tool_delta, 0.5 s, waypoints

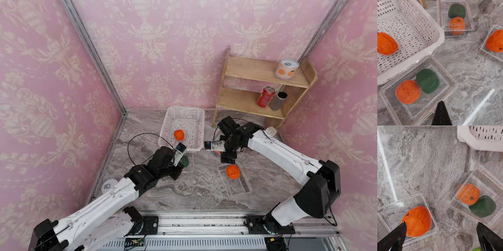R 176 642 343, -14 97 17, 9 -16 98, 92. L -41 633 285, 47 70 54, 76 -1 -65, 0. Camera 798, 0 77 63, 100 0 0

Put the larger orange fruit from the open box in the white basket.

R430450515517487469501 L500500500
